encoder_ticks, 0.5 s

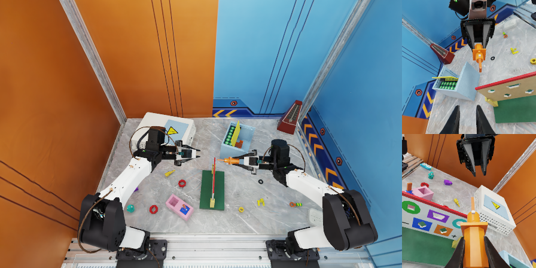R joints 12 83 42 14 -66 -55, 298 -84 210, 17 97 -18, 86 -6 51, 24. L joints -14 82 60 -18 60 72, 310 82 251, 18 -93 -32, -82 3 -57, 22. Camera -127 61 900, 64 0 -77, 0 -100 0
2182,2993,2525,2213,1301,1427,24,1891,2983,2735,1843,2729,2868,22

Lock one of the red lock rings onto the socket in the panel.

2144,3036,2474,2105,1259,1408,0,1865,2970,2751,1696,2560,2844,58
